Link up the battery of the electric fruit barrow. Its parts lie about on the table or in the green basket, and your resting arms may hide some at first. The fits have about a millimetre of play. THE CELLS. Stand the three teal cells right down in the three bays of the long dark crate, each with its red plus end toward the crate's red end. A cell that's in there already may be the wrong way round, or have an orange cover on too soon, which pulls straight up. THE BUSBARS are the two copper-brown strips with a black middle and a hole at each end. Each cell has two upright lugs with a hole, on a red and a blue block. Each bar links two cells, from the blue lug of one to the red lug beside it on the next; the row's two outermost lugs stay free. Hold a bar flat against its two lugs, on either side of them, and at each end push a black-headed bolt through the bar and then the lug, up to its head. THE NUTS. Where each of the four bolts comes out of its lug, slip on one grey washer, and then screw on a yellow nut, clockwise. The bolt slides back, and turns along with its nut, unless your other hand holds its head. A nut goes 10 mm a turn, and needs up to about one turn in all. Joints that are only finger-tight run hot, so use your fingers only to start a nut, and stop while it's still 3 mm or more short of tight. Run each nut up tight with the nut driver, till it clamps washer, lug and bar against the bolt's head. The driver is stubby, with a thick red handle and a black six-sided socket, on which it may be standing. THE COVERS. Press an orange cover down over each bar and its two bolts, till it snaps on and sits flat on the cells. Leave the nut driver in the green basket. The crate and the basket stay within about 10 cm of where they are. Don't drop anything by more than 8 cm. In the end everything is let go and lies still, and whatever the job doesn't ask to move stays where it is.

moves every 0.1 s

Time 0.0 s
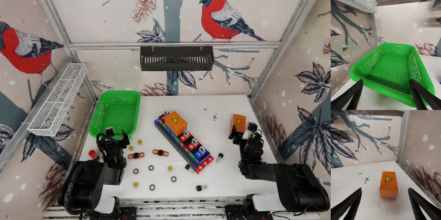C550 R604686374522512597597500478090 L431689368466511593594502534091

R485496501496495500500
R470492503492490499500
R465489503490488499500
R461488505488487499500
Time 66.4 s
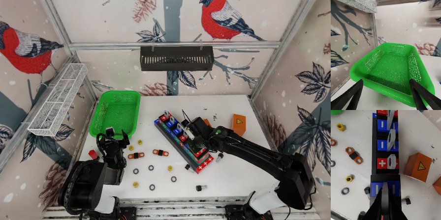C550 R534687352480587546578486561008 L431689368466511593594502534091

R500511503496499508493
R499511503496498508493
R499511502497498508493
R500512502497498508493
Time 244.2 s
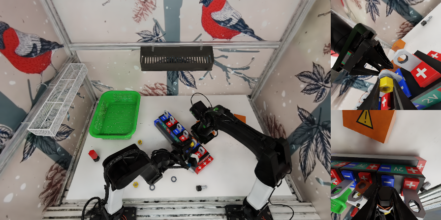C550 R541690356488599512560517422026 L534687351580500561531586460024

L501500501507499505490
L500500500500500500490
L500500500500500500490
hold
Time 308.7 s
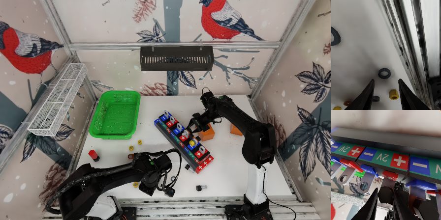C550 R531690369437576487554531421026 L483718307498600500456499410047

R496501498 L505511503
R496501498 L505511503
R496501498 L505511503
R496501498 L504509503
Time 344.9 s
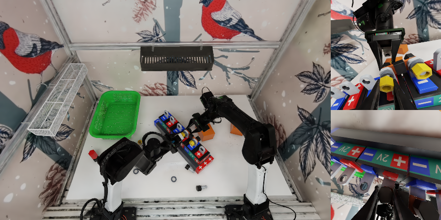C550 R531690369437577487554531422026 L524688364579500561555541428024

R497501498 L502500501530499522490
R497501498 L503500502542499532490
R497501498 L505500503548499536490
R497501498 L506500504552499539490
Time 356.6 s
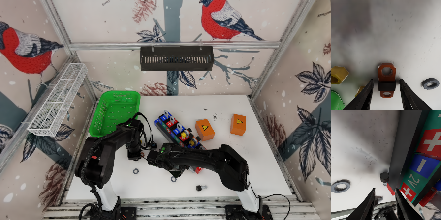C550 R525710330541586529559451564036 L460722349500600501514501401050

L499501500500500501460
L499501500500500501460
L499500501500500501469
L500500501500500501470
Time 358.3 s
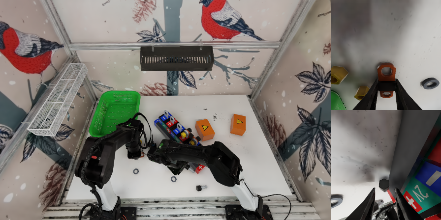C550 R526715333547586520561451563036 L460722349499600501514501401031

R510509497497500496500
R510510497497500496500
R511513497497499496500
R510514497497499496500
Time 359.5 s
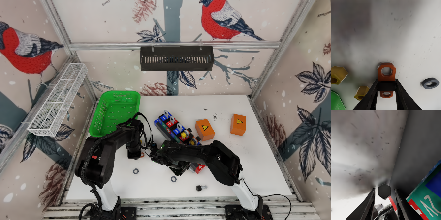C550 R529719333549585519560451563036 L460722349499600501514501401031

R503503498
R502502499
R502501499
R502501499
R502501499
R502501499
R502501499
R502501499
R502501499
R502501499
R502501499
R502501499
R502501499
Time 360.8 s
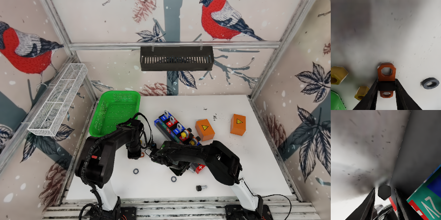C550 R530720333549585519560451564036 L460722349499600501514501401031

R502501499500500499464
R501501499500500499464
R499499500500500500478
R498499500500500501478
R498499500500500501478
R499499500
R498499500
R499499500
R499499500
R498499500
R499499500
R499499500
R499500500
R499499500
R499499500
R495485498 L502486499501498499490
R492471495501501501490 L504472499501496498490
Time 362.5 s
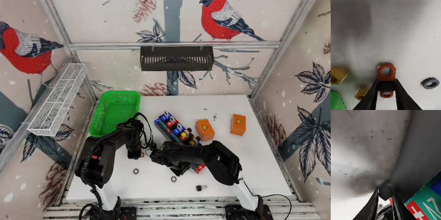C550 R530719332551584518559451564023 L459722349499600501514501401031

R493457498503504507490 L509468503505490496490
R496447504505507511490 L514466506509484493490
R500453503506507511490 L513473502508486493490
R499448507508509515490 L515478502508484490490
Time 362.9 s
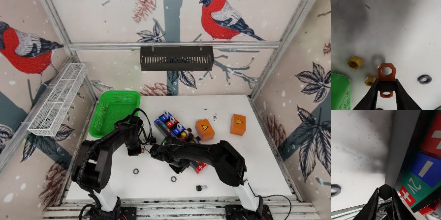C550 R529710332545588517565455562023 L460715352501600507527507404031

R500447510509511519490 L519481503508482488490
R501456510508510516490 L518485501507485489490
R500453511509510518490 L519484503508484488490
R498452512510511520490 L520483504509482486490
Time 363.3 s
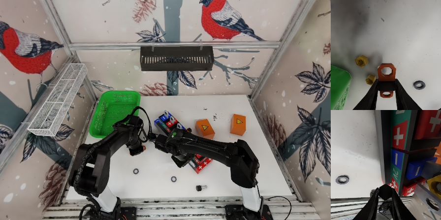C550 R529699335533593518576462553023 L463713353506599513542510410031

R497460510508509517490 L518484503508486488490
R497454512510510520490 L520482505509485486490
R495450514511511522490 L521482507509483484490
R494456513510509520490 L519484505508486486490
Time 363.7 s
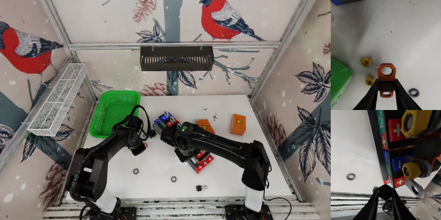C550 R530690337522595520584471545023 L466711355512597521556511418031

R494451515511510523490 L520482506508485485490
R493448516512511524490 L522480508509484483490
R493455514511509521490 L519482506508487485490
R493450517511511523490 L520480507508486483490
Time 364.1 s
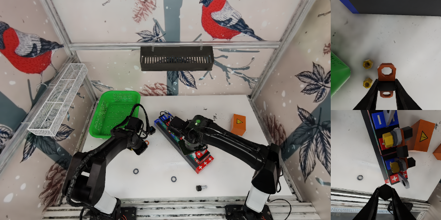C550 R530680339508597525591483537023 L469709356518594528569509428031

R493448519511512525490 L522479508508484481490
R494445524511515528490 L525477509509482478490
R495443526511517530490 L526475510509482476490
R495446527510518530490 L527473512509482474490
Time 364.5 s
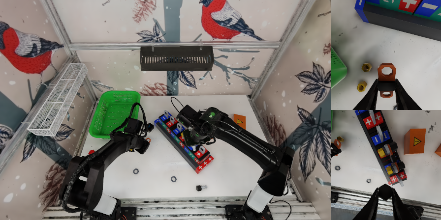C550 R531670345494596529597499523023 L473706358526589537581500441031

R495450529508518530490 L527472514509482473490
R495457532506519529490 L528472513508483473490
R495462534504519529490 L528470513508483472490
R495469536501520527490 L528469513507484471490
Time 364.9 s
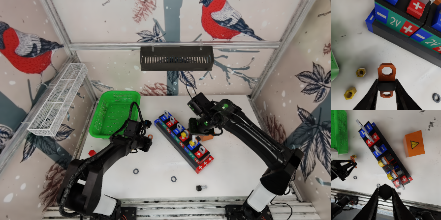C550 R533663353480593530598520503023 L478704361536581546589485457031

R494475538499520526490 L527468514507485470490
R493485540496520524490 L527467514507486470490
R492495541493519522490 L528466513507487469490
R492501540491518521490 L528464513506489469490
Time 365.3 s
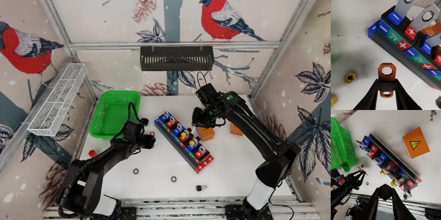C550 R536664364471592527592534480023 L483701364545571554589464472031

R493501540491518521490 L528462513506490468490
R493503540491518520490 L528461513506491467490
R494504540490518520490 L528463511505492467490
R493509539489517518490 L528465510503493467490
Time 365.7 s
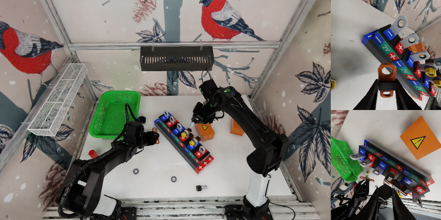C550 R537672375463591517581541457023 L489696368555557561580442482031

R494514537487516517490 L528466511502494468490
R493505526492511513490 L522472508503497475490
R494508523491510511490 L522472506502498476490
R494510522490511511490 L522471506502499475490
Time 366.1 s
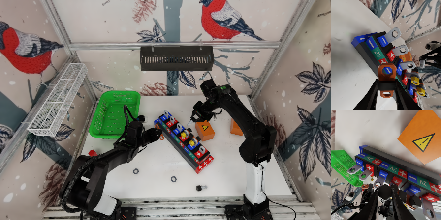C550 R537680382457590509571540442023 L493692371562546564566426489031

R494505521492509509490 L520473504503500478490
R498515522488510508490 L521473503502501477490
R498516520487510508490 L521472503502501476490
R498511517489509508490 L520472502502502478490
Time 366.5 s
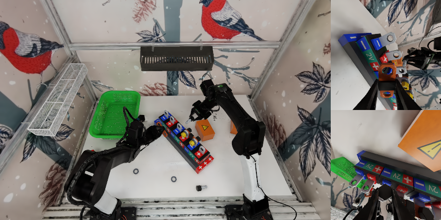C550 R537688389452588501563535430023 L497690374567536565551414494031

R498504509493507506490 L521471502501503476490
R497493504498504505490 L522468502500503473490
R495485503502502504490 L523468503500504472490
R495485504503502504490 L523467502500505474490
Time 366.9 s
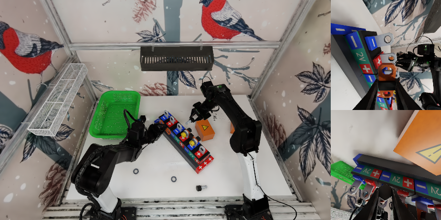C550 R538692390451587497559531426023 L501688376572525564533406501032

R496485504503501503490 L520465501502505476490
R496485505504501503490 L517464500505505482490
R496487504504501503490 L516463500506505484490
R497492503502501502490 L515464500506505485490
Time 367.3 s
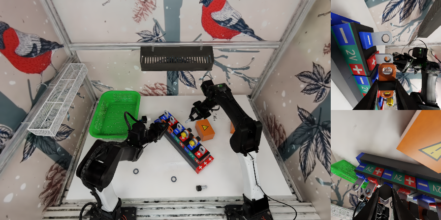C550 R537689390449586498558533425024 L504686377576517563519402504032

R498494502 L516466501505505485490
R499495501 L516469500504506485490
R499495502 L516469500504506485490
R500495501 L513470498505505488490
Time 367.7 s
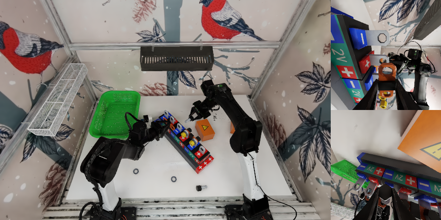C550 R537689391449586499557533425024 L506684379578511562508401507032

R500495501 L511472496506505491490
R500496500 L509473495507504493490
R500496500 L509475495507504494490
R500496500 L508477496507504495490
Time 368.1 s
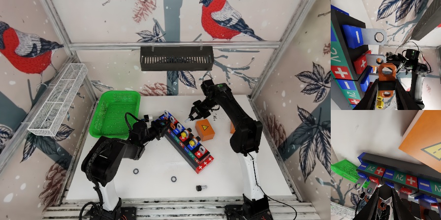C550 R536688391448586500557534425024 L507682379579508561505400507032

R500498500 L508478496507504496490
L507481496506503497490
L504486497505502498490
L502491498503501499490
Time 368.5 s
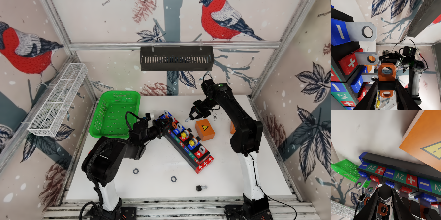C550 R536688391448586500557535426024 L509679378581503559502400502032

L500494499
L499496500
L499497500
L499497500
L499497500
L499497500
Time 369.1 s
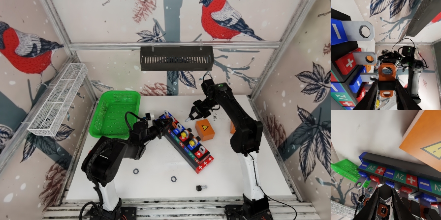C550 R536688391448586500557535426024 L509678378581502559502400501032

L499497500
hold
hold
hold
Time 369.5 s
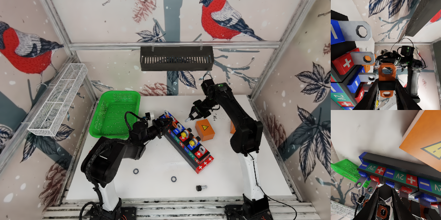C550 R536688391448586500557535426024 L509677378581501559501400500032

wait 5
L506499507499498500490
L511498514499496500490
L518498519499497500490
L522505521498497500490
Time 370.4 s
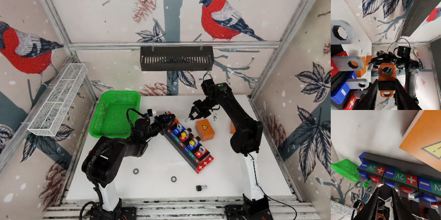C550 R536688391448586500557535426024 L512671381581497559500400496032

L520521520495497501490
L517531518494497502490
L509536512494497502490
L503535508495497502490
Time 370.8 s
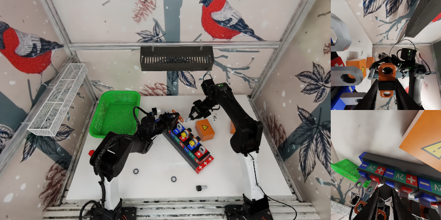C550 R536688391448586500557535426024 L517675385580499560500400498032

L500527504497498501490
L499524503
L499523502
L499526501
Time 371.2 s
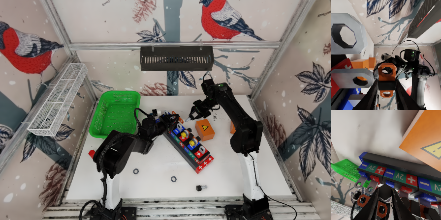C550 R536688391448586500557535426024 L518679386580499560500400498032

L498526501
L497528500497498501490
L495531500496498502490
L494534499495498502490
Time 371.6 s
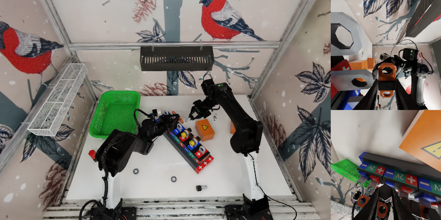C550 R536688391448586500557535426024 L518679386580496560499400494032

L493535498494498503490
L495534498493499503490
L496533498492499503490
L496532499493499503490
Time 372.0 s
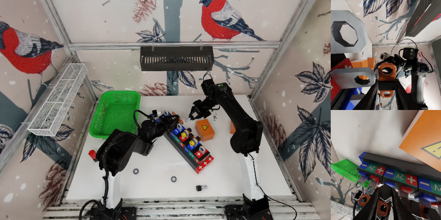C550 R536688391448586500557535426024 L518680386580495560498400494032

L496532499493499503490
L496532499493498503490
L496532500492498503490
L497527500493499503490
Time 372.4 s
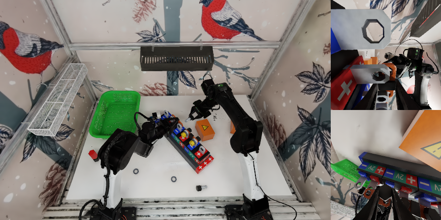C550 R536688391448586500557535426024 L517686385580500560501400499032

L497511501497499501490
L498499502
L498497502
L498497501
L498497501
L498497501
L498497501
L499498501
L499498501
L499498501
L499498501
L499498501
L499498501
L499498501
L500498500
hold
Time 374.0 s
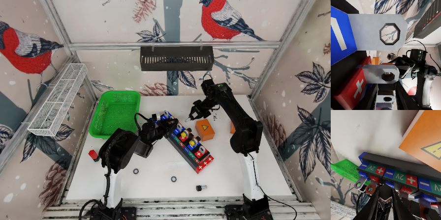C550 R536688391448586500557534425024 L517688385580501561501400501032

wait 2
R496500497 L501498499
R493500495500499500490 L502498499
R492500493 L502498499
R492500493501499499490 L503498499
R491499492 L503498499
R491494493503499500490 L503498499
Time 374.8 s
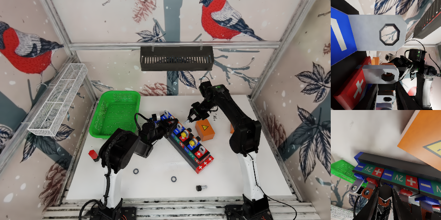C550 R535692389450586497558531425024 L517688385579501561501400501032

R492490493504499500490 L503498499
R493485495505500501490 L503498499
R495482497506500501490 L503498499
R497482498505500501490 L502498499
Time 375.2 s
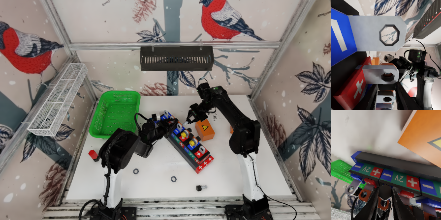C550 R533692388450587497559531425024 L516688385579501561501400501032

R498483498505500501490 L502498499
R499485498504500501490 L501498500
R499485498504500501490 L501498500
R499486498504500501490
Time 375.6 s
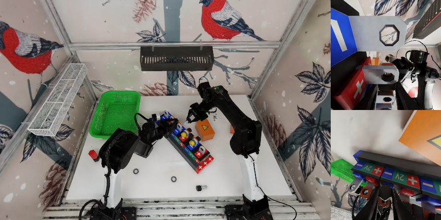C550 R533690388450586499558533426024 L516688385579501561501400501032

R498490498
R499497499 L501498500
R499502500
R501505500
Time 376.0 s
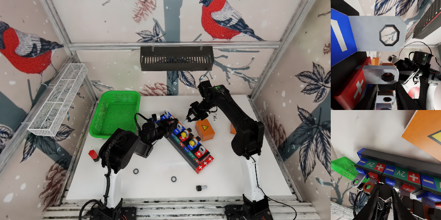C550 R532687388449586501558535427024 L516688385579501561501400501032

R501504500
R500503500
R500502501
R500502501
R500502501
R500502501
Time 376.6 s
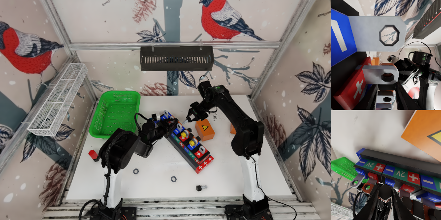C550 R533688387449586501558535427024 L516688385579501561501400501032

hold
hold
hold
hold
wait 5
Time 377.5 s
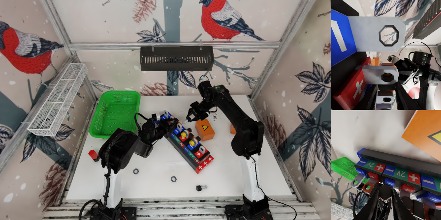C550 R532688388449586501558535427024 L516688386579501561501400501032

R500502500
hold
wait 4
R499500497
R497500495500501499490 L501500499
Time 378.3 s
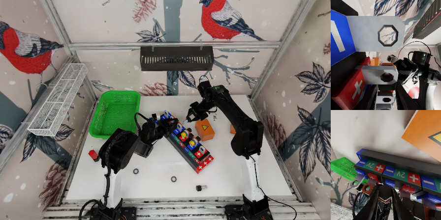C550 R532688388449586501558535426024 L517688386579501561501400501032

R496500494 L502500499
R496500495
R497497496
R499495498
